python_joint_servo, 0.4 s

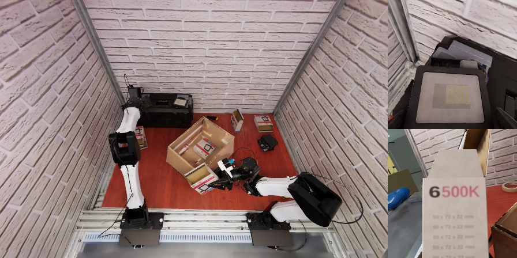R joints 39 80 17 63 -65 15, 132 -11 198, -22 98 0, 94 21 -27, 37. L joints 7 129 119 -25 -8 -17, 627 406 213, 79 24 -57, 39 -91 16, 92. Camera -128 71 893, 63 -1 -78, 0 -100 2
right.servo_j([0.674, 1.395, 0.290, 1.106, -1.135, 0.260])
right.gripper.move(0.037)
left.servo_j([0.125, 2.246, 2.079, -0.444, -0.142, -0.291])
left.gripper.move(0.092)

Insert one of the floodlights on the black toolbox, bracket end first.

right.gripper.move(0.035)
left.servo_j([0.096, 2.273, 2.086, -0.450, -0.240, -0.194])
left.gripper.move(0.093)
